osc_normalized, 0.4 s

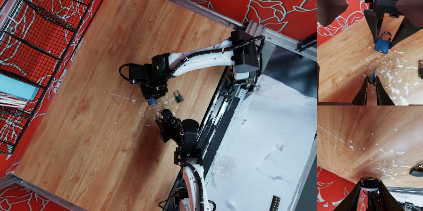R 317 -34 90, -5 43 -90, -75 -62 -25, 37. L 246 40 88, 79 -18 -59, -43 -85 -30, 18. Camera 251 39 872, 3 -7 -100, -90 -43 0

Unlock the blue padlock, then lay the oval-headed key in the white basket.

[-0.006, 0.006, -0.002, 0.005, 0.000, 0.011, 1.00, -0.001, -0.004, -0.004, -0.001, 0.002, 0.003, 1.00]
